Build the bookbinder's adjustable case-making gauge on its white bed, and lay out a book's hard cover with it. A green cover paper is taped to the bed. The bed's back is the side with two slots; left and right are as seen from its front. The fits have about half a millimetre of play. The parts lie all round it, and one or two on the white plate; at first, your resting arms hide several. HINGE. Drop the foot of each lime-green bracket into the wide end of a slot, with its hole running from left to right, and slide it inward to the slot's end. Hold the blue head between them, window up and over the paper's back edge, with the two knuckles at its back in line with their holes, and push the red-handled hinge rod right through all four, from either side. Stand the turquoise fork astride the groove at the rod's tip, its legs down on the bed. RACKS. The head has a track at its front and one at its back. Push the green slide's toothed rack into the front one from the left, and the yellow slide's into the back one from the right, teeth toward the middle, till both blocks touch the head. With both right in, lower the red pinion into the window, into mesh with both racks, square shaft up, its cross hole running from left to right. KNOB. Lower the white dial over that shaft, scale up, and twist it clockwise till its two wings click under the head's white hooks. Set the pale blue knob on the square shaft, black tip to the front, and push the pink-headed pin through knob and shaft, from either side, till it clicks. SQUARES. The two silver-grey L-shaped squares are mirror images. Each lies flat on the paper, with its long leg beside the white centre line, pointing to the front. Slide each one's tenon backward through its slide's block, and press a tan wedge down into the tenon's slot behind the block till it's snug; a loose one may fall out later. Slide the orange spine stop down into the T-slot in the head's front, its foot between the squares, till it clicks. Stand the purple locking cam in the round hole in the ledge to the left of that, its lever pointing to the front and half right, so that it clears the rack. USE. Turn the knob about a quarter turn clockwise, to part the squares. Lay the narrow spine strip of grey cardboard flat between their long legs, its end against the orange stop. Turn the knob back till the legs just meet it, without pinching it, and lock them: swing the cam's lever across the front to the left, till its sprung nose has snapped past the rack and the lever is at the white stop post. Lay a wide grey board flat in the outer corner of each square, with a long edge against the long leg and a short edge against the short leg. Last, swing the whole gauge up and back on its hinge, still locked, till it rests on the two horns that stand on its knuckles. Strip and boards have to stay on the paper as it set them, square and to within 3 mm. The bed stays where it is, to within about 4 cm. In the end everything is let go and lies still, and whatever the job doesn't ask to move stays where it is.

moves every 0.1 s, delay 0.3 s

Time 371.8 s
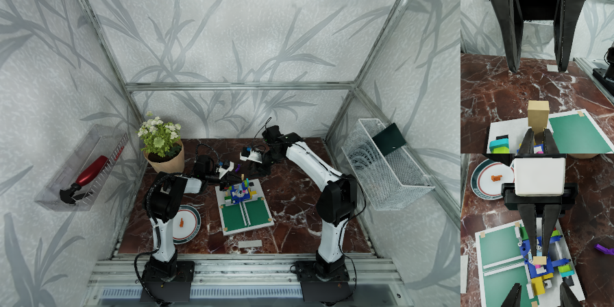C549 R520674373435576495503510599035 L514687371599511496497490401009

L500504501
L500504501
L500504501
L500504501
L500504501
R496501503502501501500 L500504501
R490502506503502503500 L500504501
R485508505504502504500 L500504501
R482512502503501504500 L500503501
R483512500503500503500 L500503501
R485508501503500502500 L500503500
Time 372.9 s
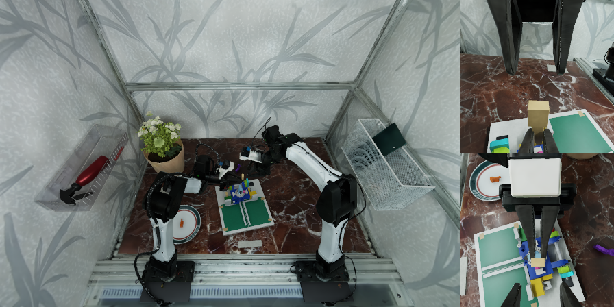C549 R520675374434575496505510599035 L514687371599511496497490401009

R489506501503500501500
R492506500
R496506501
R498504502
R499501503
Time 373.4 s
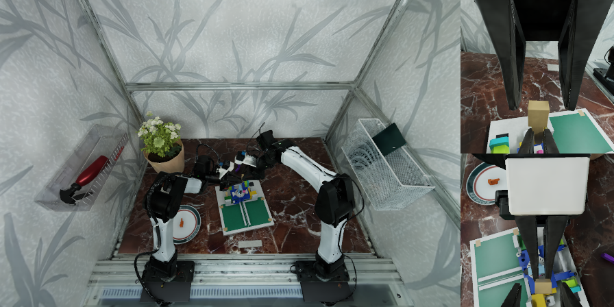C549 R514679372433574495504510599035 L514688372599512496498489401009

R499501503
R499501502
R500501502
hold
hold
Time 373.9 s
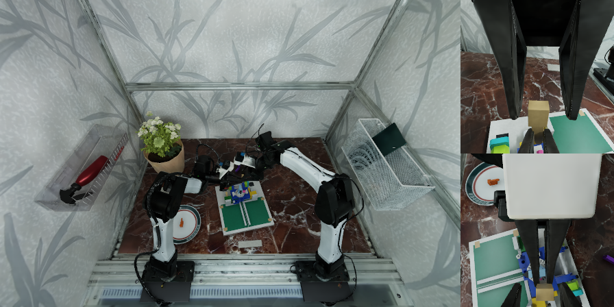C549 R514681372433574496504510599035 L514688372599512496498489401009

hold
hold
R500498499
R500498499
R500498499
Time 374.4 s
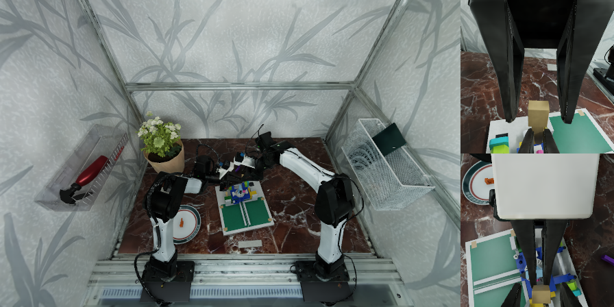C549 R514681373433574497505509600035 L514688372599512496498488401009

R500497500
R500497500
R500497500500499500465
R500497500500499501465
R500497500500500501485
R500497500500500501486
R500497500500500500486
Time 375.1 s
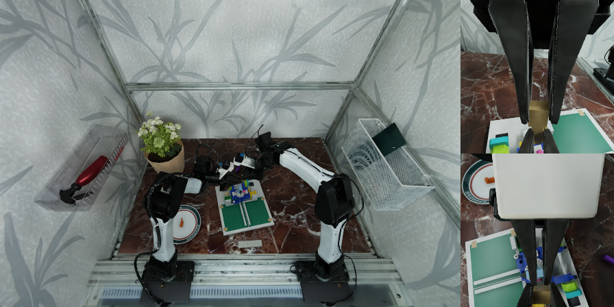C549 R514681373434575497505509600015 L514688372599512496498488401009

R500497500500500500486
R500497500
R500497500
R500497500
R500498500
R500498500
R500498500
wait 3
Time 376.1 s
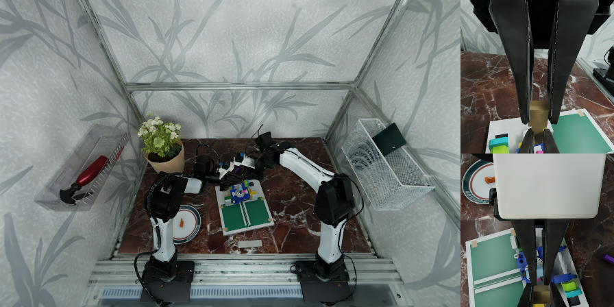C549 R514681372434575496505509600014 L515688371599512496497488401009

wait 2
L500501500500500500516
L500501499500501500516
L495501499500501501513
L491501499
R500504500 L485503498496500502500
R500504500 L478503499495499502500
R502506499499498499490 L465504496489493508500
R505509497500497497490 L454504491483487514500
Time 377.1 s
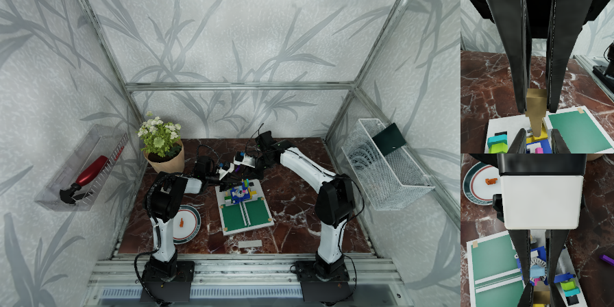C549 R514680372434575497505508600014 L514690371599513496497489401023

R519519497502491488490 L445500484478478522500
R533530498505486479490 L439499480476471527500
R539539501508480471490 L440503475473468530537
R541550505509477465490 L441507474471466531537
R530553506507481469490 L443510474470465530520
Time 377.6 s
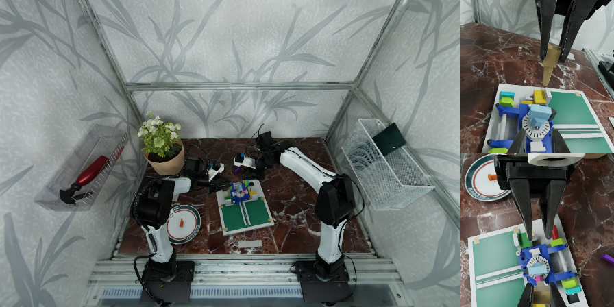C549 R515680371436577495500506600014 L498692370596528508516474405023

R519550506505486475490 L443512472469464530500
R509544502503492485490 L442511471470463530500
R502540500501495491490 L442508470471462530500
R504538497499497494490 L441502472473462530500
R506536495497498494490 L441495474476462530500
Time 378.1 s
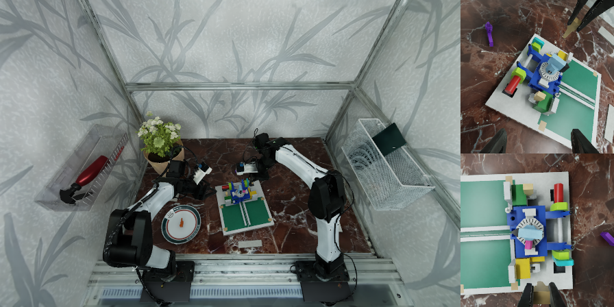C549 R523691374460592495481497598014 L478691361571564529560466428059

R506530495497499494490 L441492473477463530500
R505524496497499494490 L440491471478464529500
R505521497498499495490 L442490472480467527500
R505520497497499495490 L444490473482469525500
R505520496497499495490 L453491481487475518500
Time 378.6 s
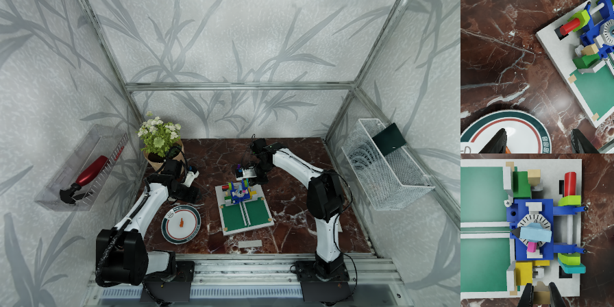C549 R524697373463593495479497598014 L457692351527593525594481472059

R505519496497499495490 L462493488491481512500
R505519496497499495490 L476494493496487507500
R505518497497499495490 L486493496498492505500
R503515497498499496490 L492493498500494503500
R502508498499499497490 L494493499500495502500
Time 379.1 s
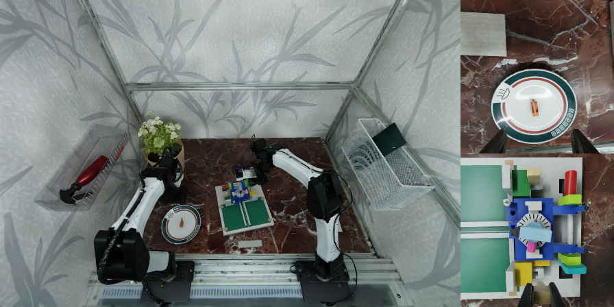C549 R524698373464593495479497598014 L443690346504599514600497496059

R500502499 L495493500501495502500
L495493500501495502500
R500498501 L496494500501496502500
R499498501 L497495500501497501500
R499498502 L498497500
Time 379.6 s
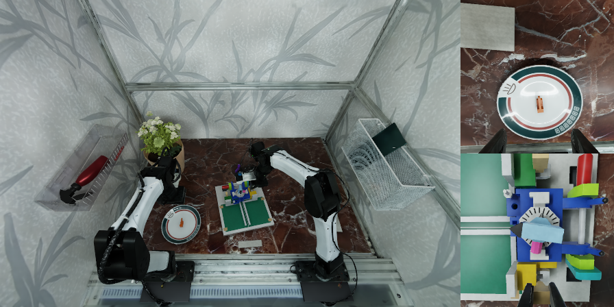C549 R525702372468594492478501597014 L442689345500599513600500499059

R499498501 L499498500
R499498501
R499498502
R499498502
R499498502
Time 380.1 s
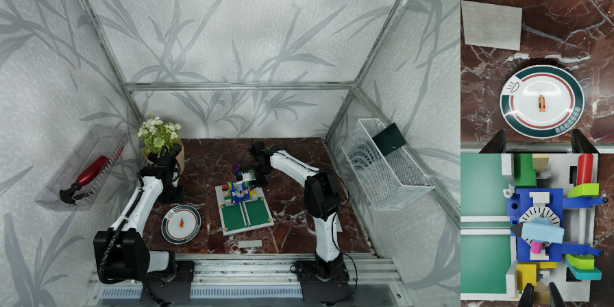C549 R525703372468594492478500597014 L441689345499599513600501502059

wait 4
R499500499
R498500498
R498500498
R498500498
R499502498
R500504498499500500490
R500505498
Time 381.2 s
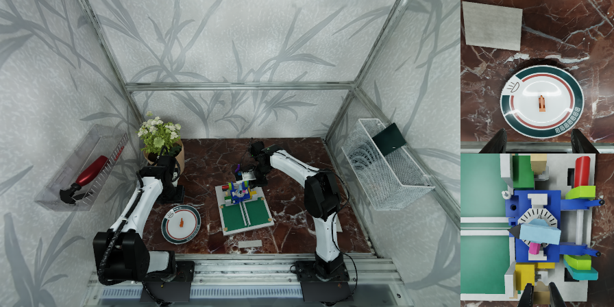C549 R524702372468594493477500597014 L441688345499599513600501502059

R501507497498500499490
R501509497
R501509497497500499490
R501509497497500499490
R501509497497500499490
R500506498
R500503498
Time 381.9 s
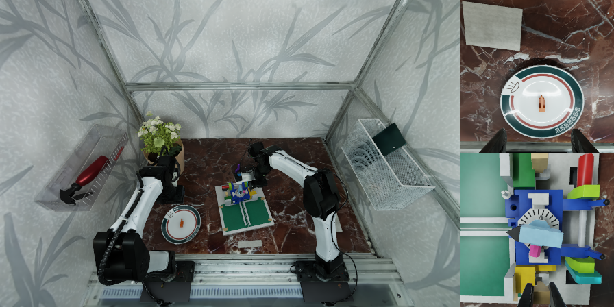C549 R524704372469595491477501597014 L441688345499599513600501502059

R500503498
R500503498
R500503498
R500503498
R500503498
R501503498
R501503498
R501503498
R501503498
R501503498
R501503498
R499502500499501501490
R498502501500502502490
R497500501500503503490
R496499500500503504490
R496499500499502507490
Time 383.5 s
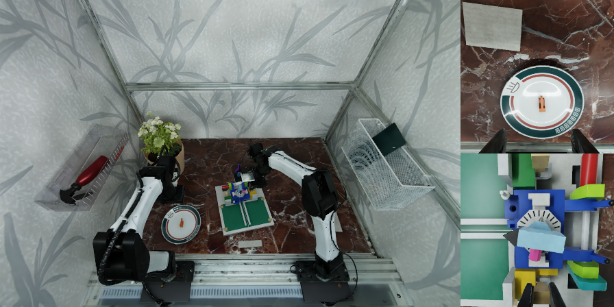C549 R524705372468594490477502597014 L441688345499599513600501502059

R496499501499501510490
R497499501498500513490
R497498501498499516490
R498499501498498517490
R498499500499498517490
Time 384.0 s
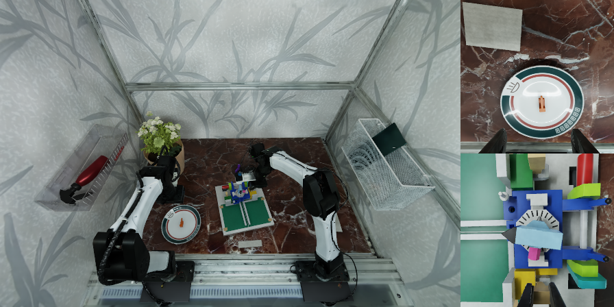C549 R524705372463592490480503598014 L441688345499599513600501502059

R499499500499498516490
R500500500500498515490
R500501500499498514490
R501502500500498513490
R503504500499499509490
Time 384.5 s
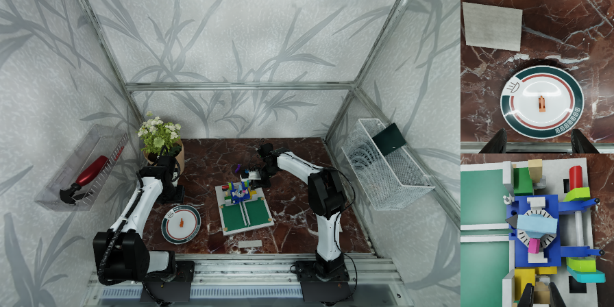C549 R526705372448584487480503598014 L441688345499599513600501502059

R505505500499500507490
R504501501500500505490
R502496501500500505490
R502495501
R502496501
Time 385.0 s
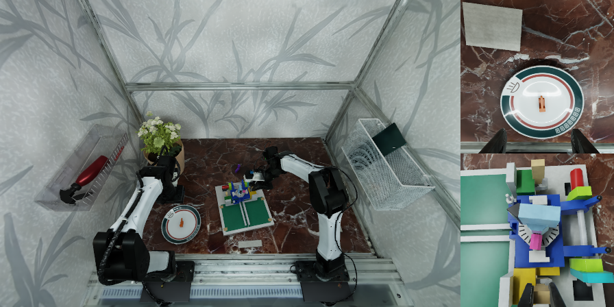C549 R527708372439578485479503598014 L441688345499599513600501502059

R502495501
R502495501
R501496501
R501496501
R500496501
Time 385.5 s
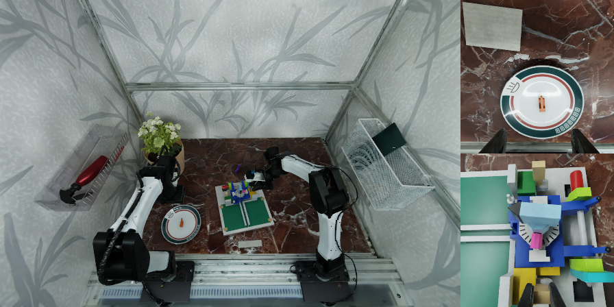C549 R527708372437576485479503598014 L441688345499599513600501502059

R500496501
R500496500
R500496500
R500496500
R499497500
R499497500
R499497500
R499497500
R500497500
R499497500
R499497500
R500497500
R500497500
R500500500
R501504501501500499490
R503507500500501498490
R504511499
R505513498
R506514497499501497490
R506513497498501497490
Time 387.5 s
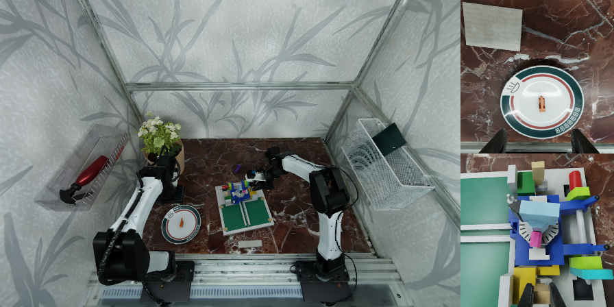C549 R528708372436575485479503598014 L441688345499599513600501502059

R505513497498501496490
R505513497498501496490
R506513497498501496490
R506513497498501496490
R505513497498501496490
R505512497498501496490
R505512497498501496490
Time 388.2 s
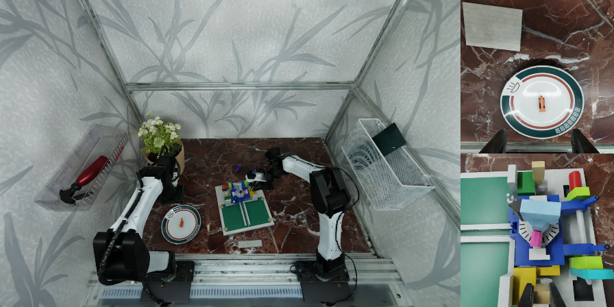C549 R528708372435575485480502598014 L441688345499599513600501502059

R505511498498501496490
R505511497498501496490
R505510497497501496490
R504510497497501496490
R504509497497500496490
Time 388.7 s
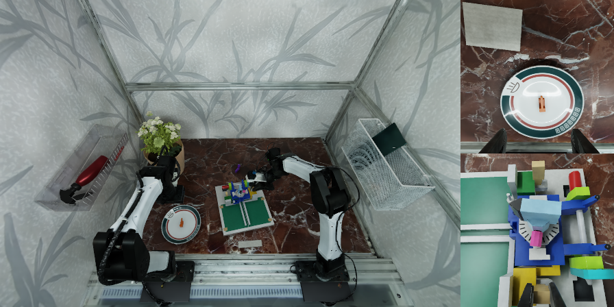C549 R528708372435574486480501598014 L441688345499599513600501502059

R504510497497500496490
R504509497498500496490
R504509497498500497490
R504509497498500497490
R504509498498500497490
R504509497498500497490
R504509497498500497490
R504509498498500497490
R504509497498500497490
R505510497497500497490
R506511497497500497490
R506512497497501497490
R507513497497501497490
R507513496497501497490
R507513496497501497490
R507513496497501497490
R507513496497501497490
R506513496497501496490
R507513497497501496490
R507513497497501496490
R507513496497501496490
R506513496497501496490
R507513496497501496490
R507513496497501496490
R507513496497501496490
R507513496497501496490
R502505499499500499490
R498497501500500501490
R499497501500500501514
R500498501500500501510
R500498501500500501508
R495492502502499504500
R495492503503499504500
R495492503503499504500
R495492503503499504500
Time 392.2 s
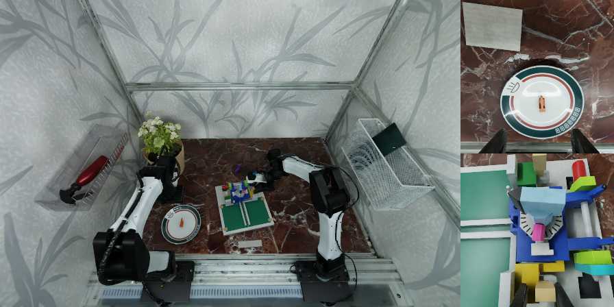C549 R529710372437576485481504598024 L441688345499599514600501502059

R496492503503499503500
R496493503503499503500
R496493503503499503500
R496493503503499503500
R496493503503499503500
R496493503503499503500
R497493503502499503500
R498494503
R498494502
R497494502
R497494502
R498494501
